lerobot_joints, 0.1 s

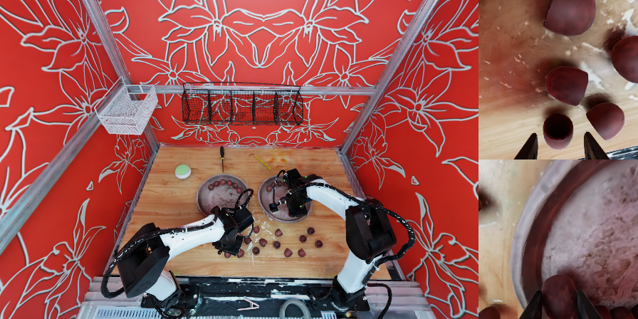R joints 22 105 73 -55 1 -76, 315 -181 46, 5 0 -100, 99 14 5, 28. L joints -51 90 55 -54 1 -33, 156 98 44, 0 -3 -100, -32 -95 2, 43. Camera -92 60 861, 66 0 -75, 1 -100 1
{"right_j1.pos": 21.6, "right_j2.pos": 104.9, "right_j3.pos": 73.0, "right_j4.pos": -54.6, "right_j5.pos": 1.0, "right_j6.pos": -76.4, "right_grip.pos": 29, "left_j1.pos": -50.8, "left_j2.pos": 90.1, "left_j3.pos": 55.2, "left_j4.pos": -54.3, "left_j5.pos": 0.7, "left_j6.pos": -33.0, "left_grip.pos": 44}

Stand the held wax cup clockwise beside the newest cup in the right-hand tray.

{"right_j1.pos": 21.5, "right_j2.pos": 108.6, "right_j3.pos": 74.4, "right_j4.pos": -54.6, "right_j5.pos": 0.7, "right_j6.pos": -76.6, "right_grip.pos": 24, "left_j1.pos": -50.2, "left_j2.pos": 94.1, "left_j3.pos": 55.9, "left_j4.pos": -54.9, "left_j5.pos": 2.2, "left_j6.pos": -31.8, "left_grip.pos": 44}
